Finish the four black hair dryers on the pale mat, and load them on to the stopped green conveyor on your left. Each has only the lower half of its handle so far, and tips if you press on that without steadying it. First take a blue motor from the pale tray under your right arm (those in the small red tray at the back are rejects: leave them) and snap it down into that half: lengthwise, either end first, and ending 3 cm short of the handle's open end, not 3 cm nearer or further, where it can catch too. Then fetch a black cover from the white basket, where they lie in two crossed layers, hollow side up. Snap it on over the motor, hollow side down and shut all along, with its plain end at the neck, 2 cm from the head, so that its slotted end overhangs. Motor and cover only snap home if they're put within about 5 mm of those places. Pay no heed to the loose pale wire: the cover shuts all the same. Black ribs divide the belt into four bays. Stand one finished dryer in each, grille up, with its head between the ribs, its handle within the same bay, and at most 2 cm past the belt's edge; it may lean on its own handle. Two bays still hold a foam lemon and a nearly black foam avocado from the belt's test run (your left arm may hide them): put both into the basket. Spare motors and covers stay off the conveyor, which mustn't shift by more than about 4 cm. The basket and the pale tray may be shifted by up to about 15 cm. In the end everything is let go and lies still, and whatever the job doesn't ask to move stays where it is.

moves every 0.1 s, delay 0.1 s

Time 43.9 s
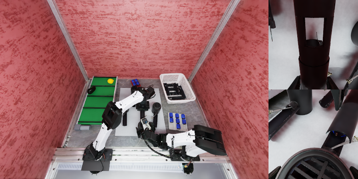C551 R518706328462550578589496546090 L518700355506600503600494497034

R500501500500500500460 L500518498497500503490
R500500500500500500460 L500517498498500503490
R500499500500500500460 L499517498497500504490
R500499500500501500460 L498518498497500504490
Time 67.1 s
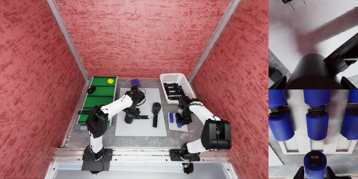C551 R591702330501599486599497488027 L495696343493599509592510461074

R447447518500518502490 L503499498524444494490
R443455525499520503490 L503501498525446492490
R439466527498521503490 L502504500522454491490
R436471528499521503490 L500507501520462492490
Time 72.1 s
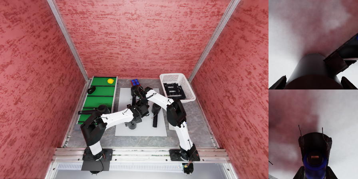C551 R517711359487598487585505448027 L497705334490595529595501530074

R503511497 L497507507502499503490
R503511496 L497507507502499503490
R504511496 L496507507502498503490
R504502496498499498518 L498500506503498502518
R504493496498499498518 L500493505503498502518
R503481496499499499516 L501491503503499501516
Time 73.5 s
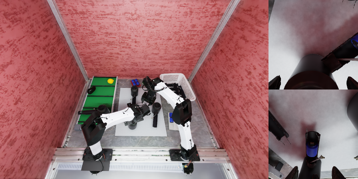C551 R533689370478597494588518457044 L498698335487594532594502533090

R559461548520483511500 L517444491498499486500
R560469551523482508500 L526458494496496472500
R560472556526482507500 L534471498494494461500
R561482559526483504478 L544473503494495451500
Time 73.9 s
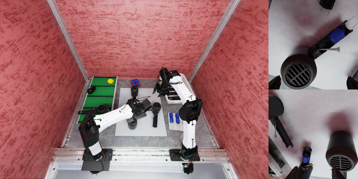C551 R554678387469595510590533471044 L504686335505595532592483536090

R562493561526484502478 L553469510495496445500
R562506561526486500487 L562455514498502440500
R562511561526487498500 L567441517502506437500
R559522561526488497500 L562426517506512436500
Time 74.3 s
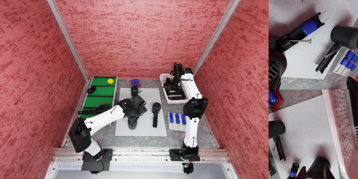C551 R576680403467591526592537487022 L515683339547583530570444544090

R556533561524489496500 L557414516510516436500
R547545555521491496500 L548408513514522439466
R539553549518493496500 L539404508518527441466
R520547536513495498500 L525403499524533446482
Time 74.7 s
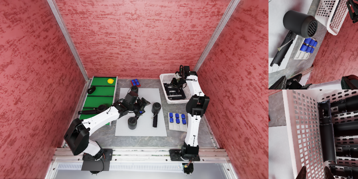C551 R593695417468587537594535498022 L527670347585544529534413535057

R506536530511496499500 L513406491529536450500
R499514522510497499500 L501416486536538459500
R498499518509497500500 L492423481541539465500
R498491514509497500500 L486443481540534475500
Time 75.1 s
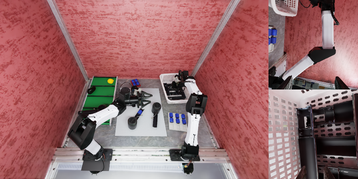C551 R595705422469586541594534500022 L530654353600500510499401510057

R499488512508498500500 L484460481537529483500
R499489510507498501500 L488468480530521489500
R499490508506498501500 L492473480522515493500
R499490507505498501500 L496477482516510495500
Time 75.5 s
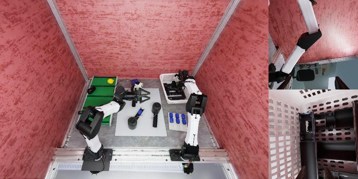C551 R595705423469585542594534502022 L527648353599487489486402489057

R499490507505498500500 L497481487512507497500
R500490507505498500500 L498484491509506498500
R500490507505499500500 L499486493507505498500
R500491507505499501500 L499488495506503498500
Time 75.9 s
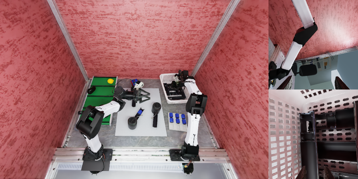C551 R595705423468585542594534502022 L526646351598486484483403484057

R500491506504499500500 L499495497503502499500
R500492505503499500500
R501494503
R501497501 L500500502
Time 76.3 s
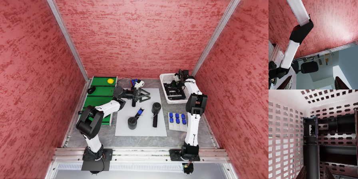C551 R594702425468583546594534505022 L526643349597485480481404480057

R501501499 L500501502
R501502498 L500501502
R501502498 L501501502
R501502498
R501502498
R501501499
R501502499
R500501499
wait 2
R501502503501500500500
R502503507502499500500
R502509511
R502515516
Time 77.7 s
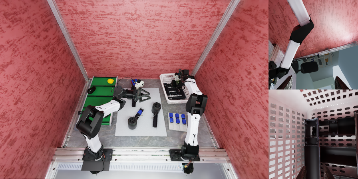C551 R594702425467583546594534506022 L526644350597485481482404481057

R496524516
R492529513
R491527510
R491523510500500500500
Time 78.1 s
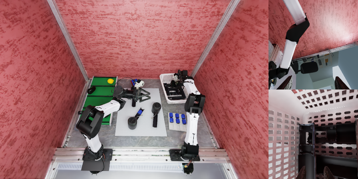C551 R595708429467582547594534507022 L526644350597485481482404481057

R491519507
R493517505
R496511504
R498506505
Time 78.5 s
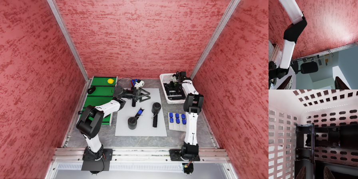C551 R593711430467583545594534507022 L526644350597485481482404481057

R498506504
R498506504
R498506503499501500478
R498507501499501500478
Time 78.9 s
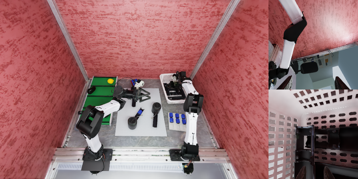C551 R593711430467582546594534508007 L526644350597485481482404481057

R498508500498500500492
R498507497497500500500
R500493493
R502477489
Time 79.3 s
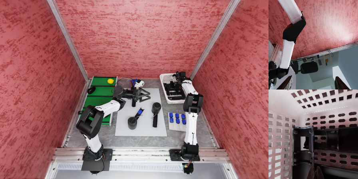C551 R593712431467582546594534507000 L526644350597485481482404481057

R504459490500500500500
R507442492504501501500
R498429481507503503500
R486421467508504505500
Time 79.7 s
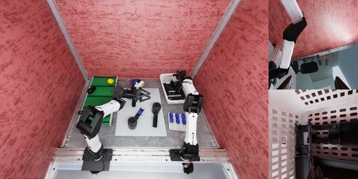C551 R593706428466583544594535506000 L526644350597485481482404481057

R478415454510506507500
R475414454513508508500
R469421453514508511500
R467428453514509513500
